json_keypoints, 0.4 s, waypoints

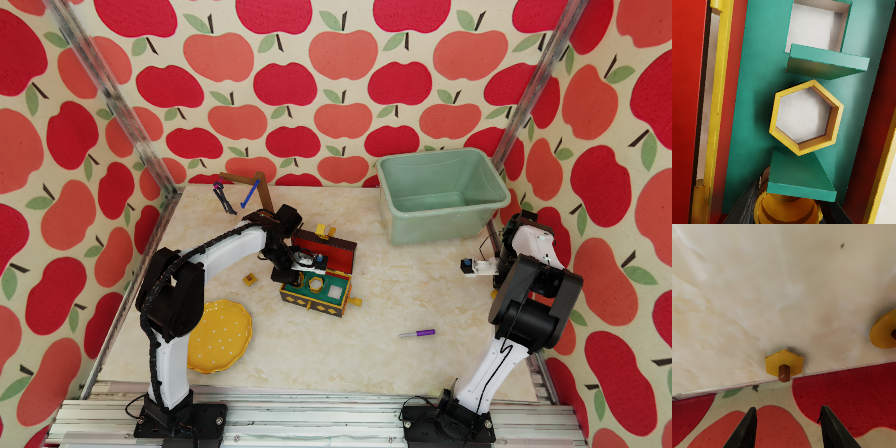R 326 -510 67, -5 -20 -98, 96 -26 1, 46. L 344 59 66, -6 -29 -95, -99 11 3, 39. Camera -87 -64 885, 61 2 -79, 1 -100 -1
{"right": {"points": [332.0, -486.2, 184.1, 294.4, -501.7, 66.5, 358.0, -519.1, 66.9]}, "left": {"points": [350.8, 94.0, 180.1, 314.8, 62.1, 66.3, 373.5, 55.8, 64.8]}}

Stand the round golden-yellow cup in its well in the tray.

{"right": {"points": [332.0, -486.2, 184.1, 294.9, -501.8, 66.5, 357.6, -518.9, 66.9]}, "left": {"points": [352.5, 93.4, 176.5, 334.9, 59.9, 62.2, 354.7, 57.8, 61.5]}}
